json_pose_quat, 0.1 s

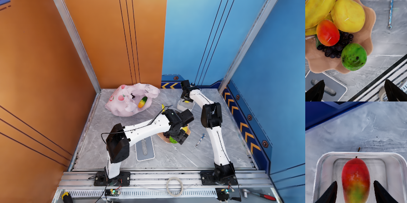R 602 -237 50, 51 -30 -81, -50 -87 1, 59. L 202 -57 168, 19 -17 -97, -68 -74 0, 95. Camera -142 78 876, 65 -1 -76, -1 -100 0
{"right": {"position": [0.602, -0.237, 0.050], "rotation": [0.085, 0.919, -0.243, 0.299], "gripper": 0.059}, "left": {"position": [0.202, -0.057, 0.168], "rotation": [0.047, 0.924, -0.360, 0.121], "gripper": 0.095}}

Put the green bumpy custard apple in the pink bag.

{"right": {"position": [0.601, -0.241, 0.039], "rotation": [0.088, 0.922, -0.242, 0.291], "gripper": 0.058}, "left": {"position": [0.197, -0.049, 0.165], "rotation": [0.038, 0.927, -0.357, 0.108]}}
